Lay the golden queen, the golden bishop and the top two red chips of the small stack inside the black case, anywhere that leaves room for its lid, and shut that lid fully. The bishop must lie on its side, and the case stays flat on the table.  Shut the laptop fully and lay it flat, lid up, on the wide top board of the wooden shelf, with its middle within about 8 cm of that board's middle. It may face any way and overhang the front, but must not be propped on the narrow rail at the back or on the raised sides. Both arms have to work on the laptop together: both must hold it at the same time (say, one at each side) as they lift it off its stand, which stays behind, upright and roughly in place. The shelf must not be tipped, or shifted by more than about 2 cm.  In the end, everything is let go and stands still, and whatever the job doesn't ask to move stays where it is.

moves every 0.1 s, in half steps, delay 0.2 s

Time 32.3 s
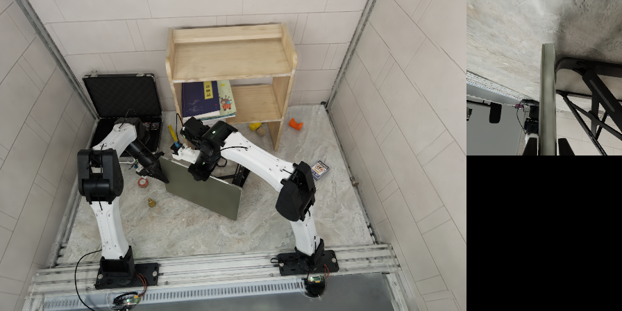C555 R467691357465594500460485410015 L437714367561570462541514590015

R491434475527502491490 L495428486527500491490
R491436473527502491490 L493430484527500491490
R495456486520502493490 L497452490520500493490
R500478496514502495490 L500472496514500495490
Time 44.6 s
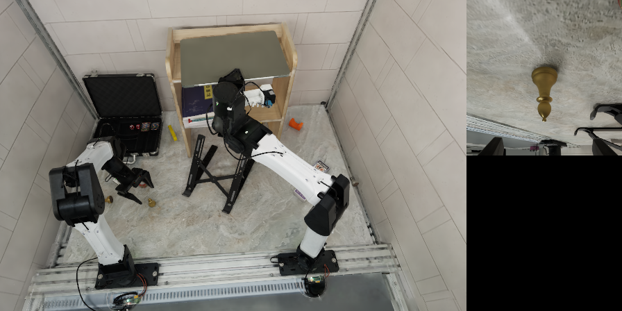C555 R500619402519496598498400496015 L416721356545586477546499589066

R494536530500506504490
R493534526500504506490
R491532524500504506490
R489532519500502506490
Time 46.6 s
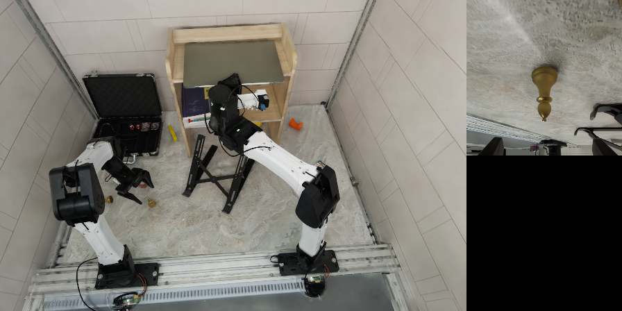C555 R499630411523498597501400497015 L416721356545586477546499589066

R498508502496500498537 L508522494500500500476
R501514478492500494525 L510532493500500500487
R500532456487500483500 L513538491
R506538436483502479500 L512538495
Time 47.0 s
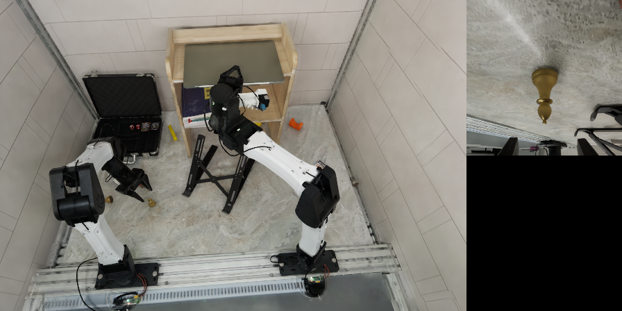C555 R500626410524494597509401492051 L417722355545586477546499589043

R506532422485500481500 L512536497
R520526421487500481500 L512534499
R536532426485500479500 L512534501
R559538443485496477500 L510532501
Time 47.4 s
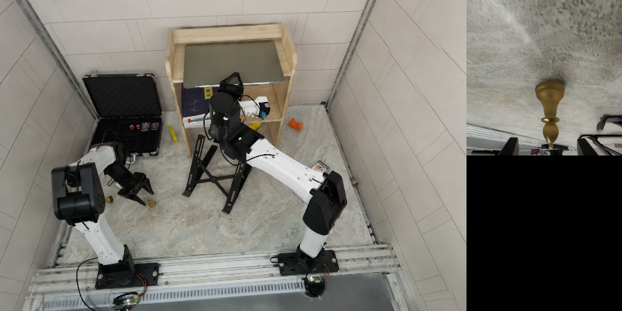C555 R500627402522495597510401492051 L417727354545586477547499588043

R572542460485492477500 L510530499
R572546474487490477500 L510526499
R571548486487486477500 L510520499
R565554492485482477500 L508514498
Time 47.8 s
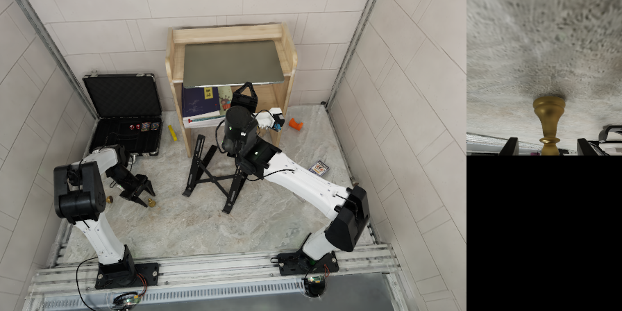C555 R508627392521494598511401492051 L418730354545586477547499588043

R556556493485480475500 L508510496
R532554496483482475500 L508510494
R520558497481482475500 L508510494
R512566501479482475500 L508508494
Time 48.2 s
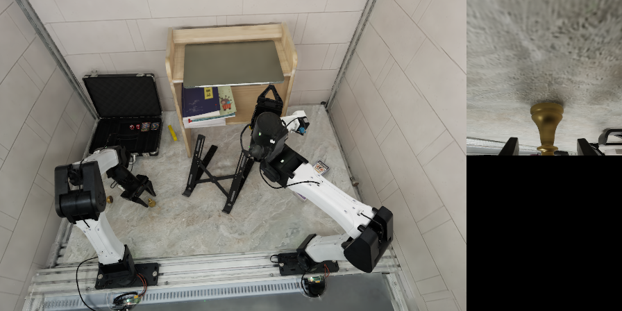C555 R525626389518491598512401489051 L418731354545586478547498588043

R514572501477484473500 L506506496
R514568501479488475500 L504504498
R508564500479488477500
R504566502479488477500
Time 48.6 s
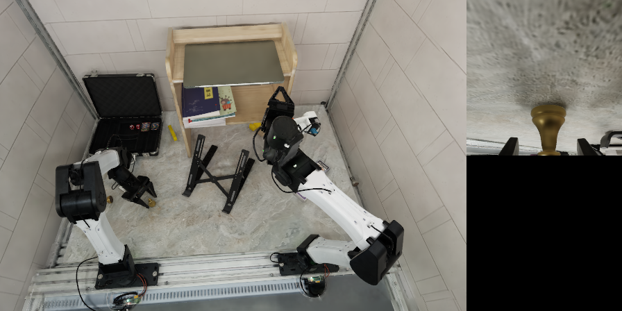C555 R529627388513490599512401488051 L419732354545586477546499589043

R504566502477490477500
R504566502477490477500
R502566502477492477500
R502568502477492479500
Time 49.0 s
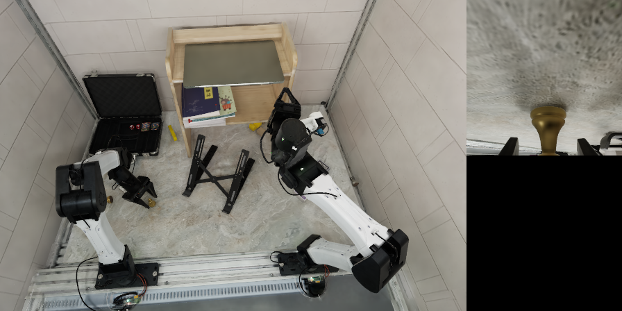C555 R533627387510488599512402487051 L419733354545586477546499589043

R496568504477494479500
R492566504477494479500
R490566505477496479500
R492566506477496479500
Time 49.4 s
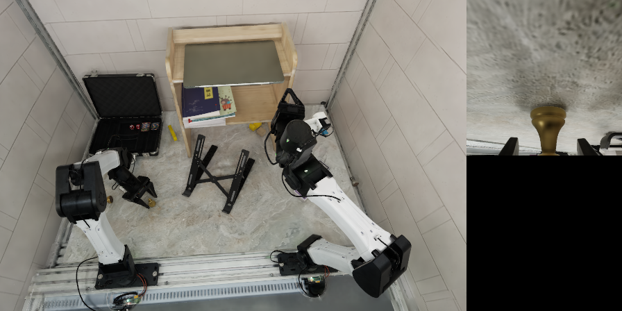C555 R535627387508488599511402487051 L419733354545586477546499589043

R492564506477496479500
R494562506477496479500
R494556504479498481500
R496544504483500485500
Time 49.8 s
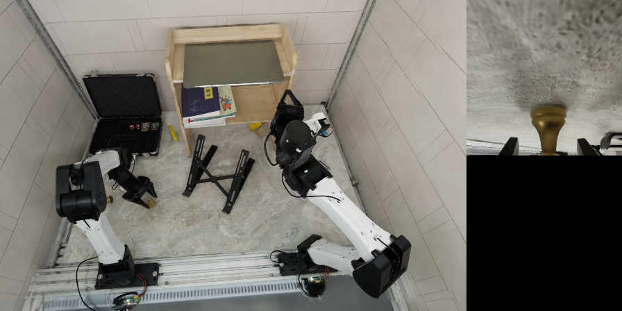C555 R534629387507489599510401489051 L419733354545586477546499589043

R498530502487500487500
R500518500492500492500
R500510500496500496500
hold
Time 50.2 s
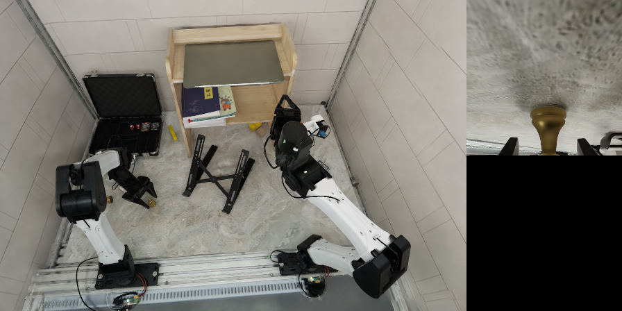C555 R534634387506496600504400495051 L419733354545586477546499589043

hold
hold
hold
hold
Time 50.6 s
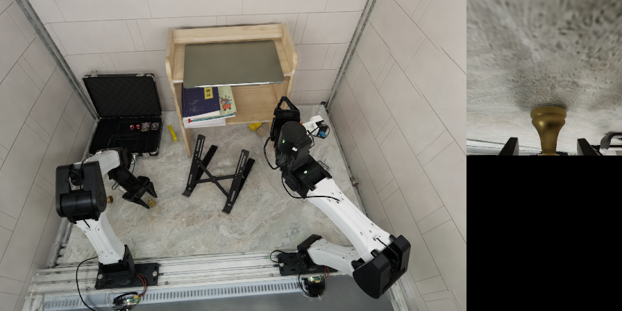C555 R534636387505498600502400498051 L419733354545586477546499589043

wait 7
L500500500500500500460
L500500500500500500460
L500500500500500500480
L500500500500500500488
L500500500500500500488
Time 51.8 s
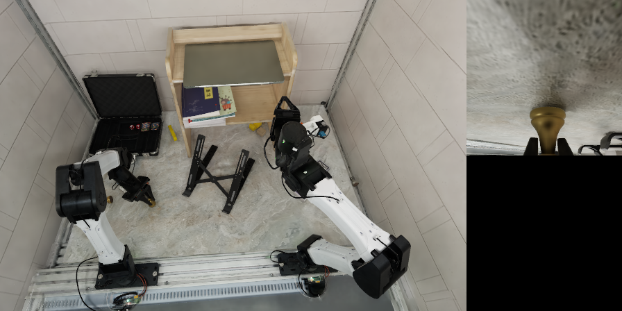C555 R534635387505497600502400497051 L419733354545586477546499589014

L500500500500500500488
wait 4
L493468510502500506490
L487434519503498510490
L472428544509496523490
L456432564514494535490
L457454552510494535490
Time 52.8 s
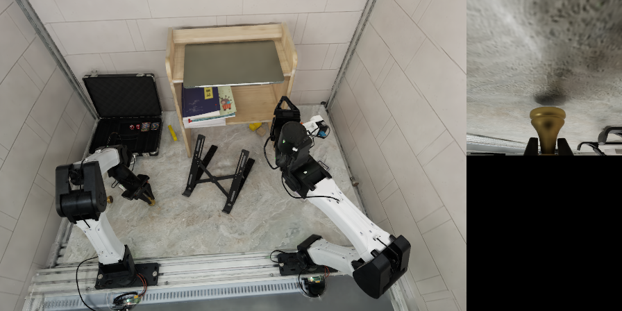C555 R534635387505497600502400497051 L418729355544587478546499589014

L453468553508492540490
L447476559508490544490
L451484557508490540490
L444490565510488543490
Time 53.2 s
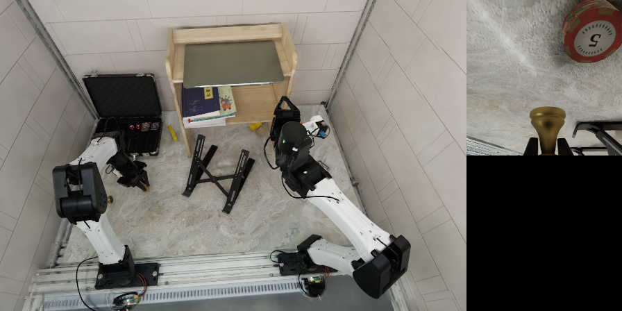C555 R534635387505497600502400497051 L414721365531594485545499589014

L440494567510488545490
L446494563510490541490
L444490571514490543490
L440490575515488547490
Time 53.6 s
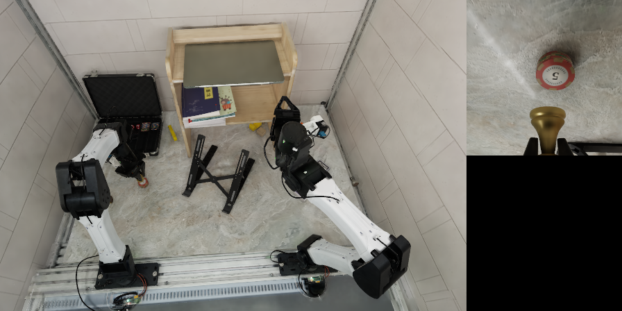C555 R534635387505497600503400497051 L408719375515598491542502591014

L444490569514490543490
L442488575516488545490
L437486581519488549490
L442486573518490543490
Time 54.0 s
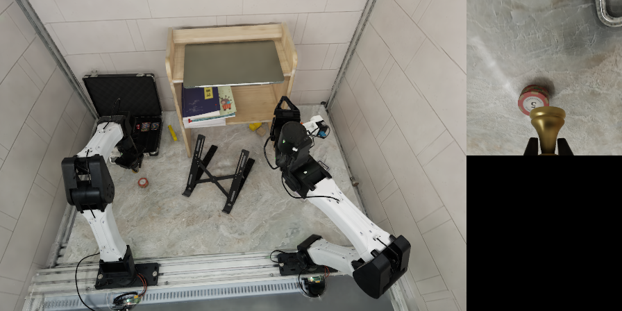C555 R534635387505497600503400497051 L403719384498600496539505592014

L440484577520488545490
L435482583521488549490
L444482575520490543490
L442484579521490547490
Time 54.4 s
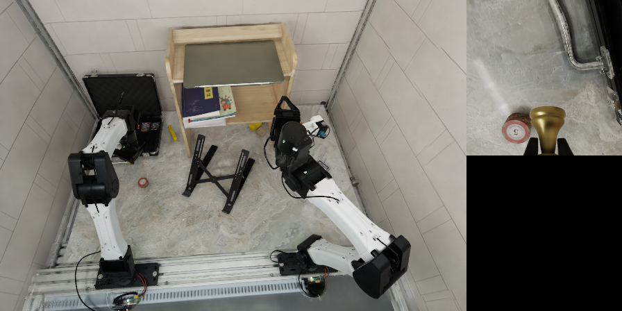C555 R534635387505497600503400497051 L397718393480598501535506593014

L437484583523488551490
L444486575522488545490
L442492579523488547490
L437496583523488549490
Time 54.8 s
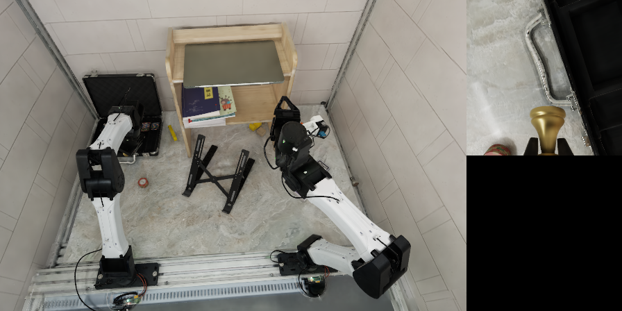C555 R534635387505497600503400497051 L391717403463593506532507595014

L444494573522488545490
L444506575523488547490
L444512573523488549490
L450506567524488543490
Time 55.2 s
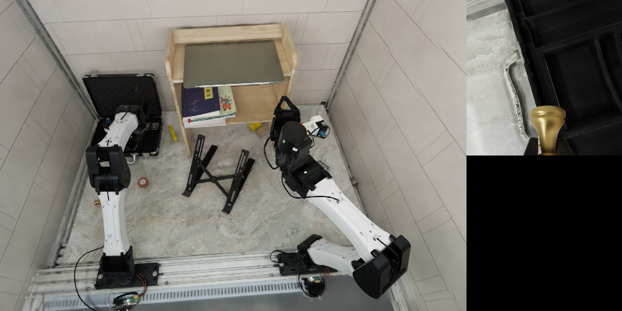C555 R534635387505497600503400497051 L385720412447584509528507596014

L457514560522490539490
L463512546520490533490
L466512542520492529490
L472504539521492525490
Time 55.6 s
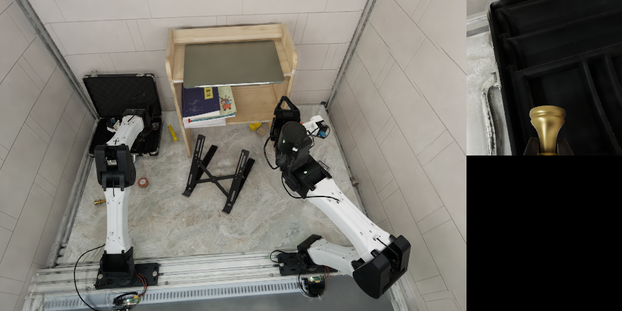C555 R534635387505497600503400497051 L381727419435575511524507597014

L476504533519494521490
L481504525515494517490
L483508521513494515490
L485514515509494513490
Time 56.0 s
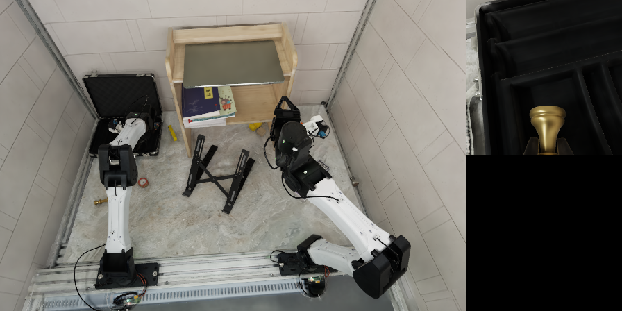C555 R534635387505497600503400497051 L379730421430570512523506597014

L485516513509496513490
L487514511509496513490
L485512511509496513490
L487506513509496511490
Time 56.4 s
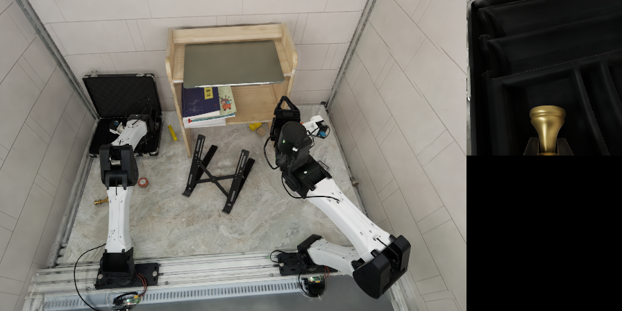C555 R534635387505497600503400497051 L378732422429569513522504597014

L489506511508496508490
L491506510506496508490
L489506509506496508490
L489506509506496508490
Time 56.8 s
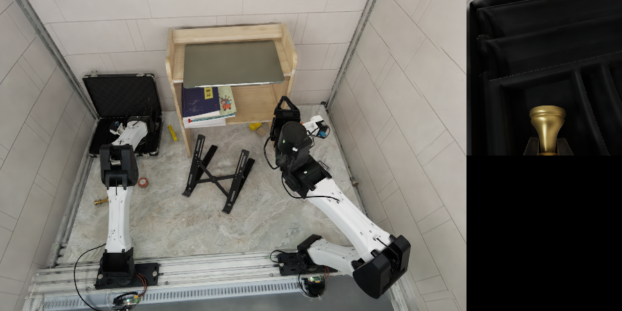C555 R534635387505497600503400497051 L378733423428568514522503598014

L491506510506498508490
L493506510506498506490
L496506506
L498506504
L500506500
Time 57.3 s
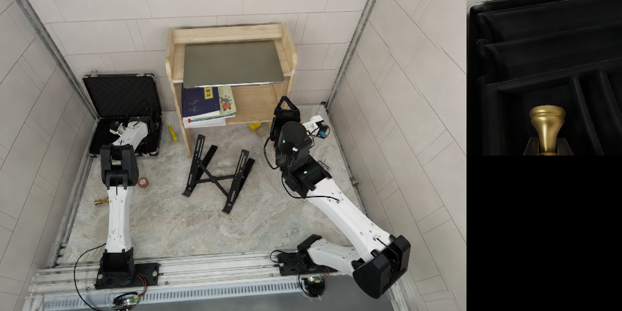C555 R534635387505497600503400497051 L377733424425565515521502598014

L502506500
L502506498
L502506498
L502504498
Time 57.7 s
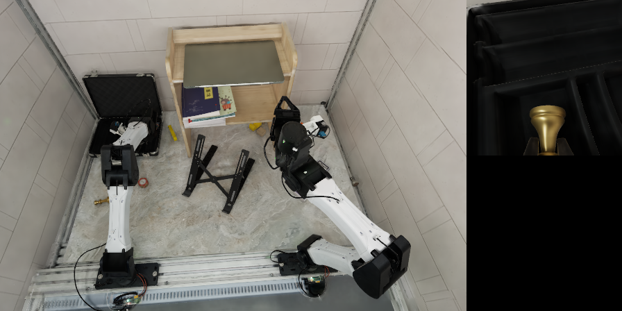C555 R534635387505497600503400497051 L376733424425564515520500598014

L502504498
L502504498
L502504498
L502504498
L502504498
L502504498
L502504498
L502504498
L502504498
L502504498
hold
L502504498
L500504498498500498518
L500504498498500500518
L500502498498500500514
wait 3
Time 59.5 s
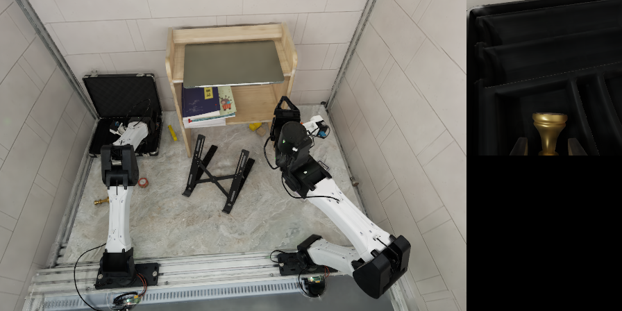C555 R534635387505497600503400497051 L376733424424564515520500598030

L506478498
L510452497
L509432478498498494500
L506412464500494494500
L497408440505488490500
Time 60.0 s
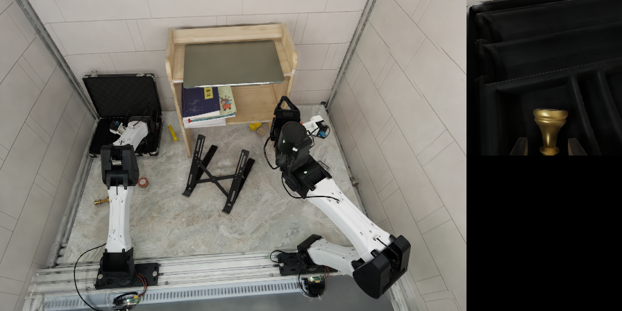C555 R534635387505497600503400497051 L377733424426566514520502598030

L488404421507484486500
L483408415509482486500
L477422411509480484500
L469434412511478485500
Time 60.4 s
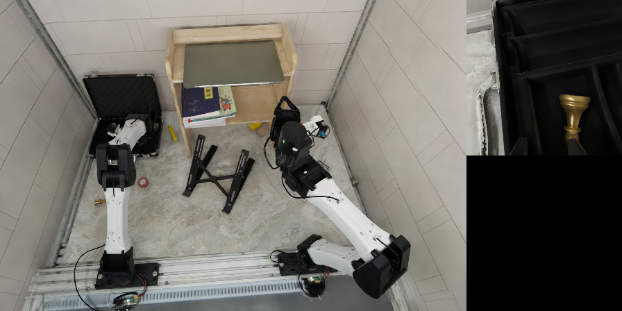C555 R534635387505497600503400497051 L379730417431571510518504598030

L466436418515478485500
L468432426519478487500
L470432428521478487500
L472436434523478489500
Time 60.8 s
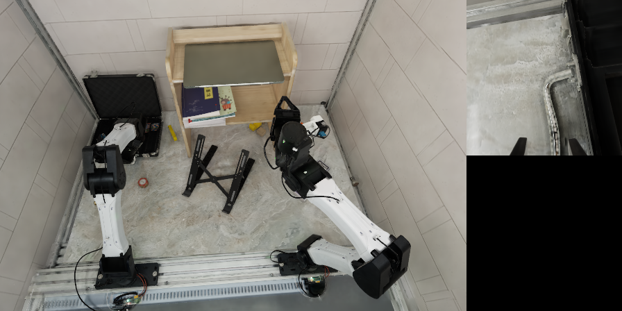C555 R534635387505497600503400497051 L378728398441580498509509599030

L472438434523478489500
L472440432523480489500
L474442434523480491500
L474448434523480491500
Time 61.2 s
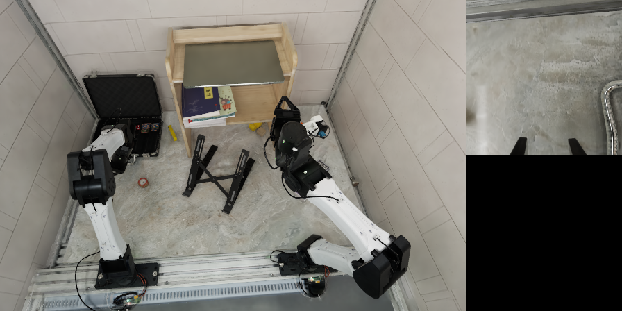C555 R534635387505497600503400497051 L376727384450586493500509600030

L473454436521480491500
L473462438520482493500
L474460463518486499500
L477466475518488501500
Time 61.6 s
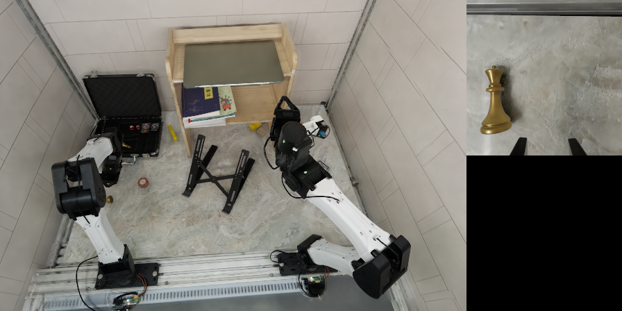C555 R534635387505497600503400497051 L374726370461591489492508599030

L477470483518490503500
L475474477516490503500
L473470480518492505500
L472466490518494507500
